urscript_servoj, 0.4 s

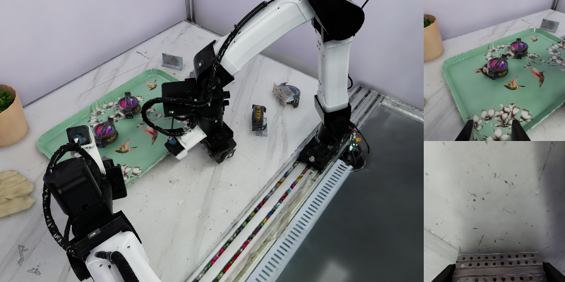R joints 46 106 67 -52 1 -26, 211 -72 25, 0 -3 -100, 96 -29 1, 75. L joints -12 52 16 14 17 10, 291 186 150, 80 -49 -34, -53 -85 -4, 29. Camera -127 331 648, 43 -51 -75, -76 -65 1
servoj([0.8080, 1.8461, 1.1656, -0.9077, 0.0143, -0.4513]) # right
rq_move(47) # right
servoj([-0.2013, 0.9081, 0.2841, 0.2405, 0.3046, 0.1695]) # left
rq_move(174) # left

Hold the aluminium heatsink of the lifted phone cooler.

servoj([0.7656, 1.8232, 1.3852, -1.1444, -0.0650, -0.4304]) # right
rq_move(162) # right
servoj([-0.1119, 1.1063, 0.2860, 0.4992, 0.6266, 0.2797]) # left
rq_move(172) # left
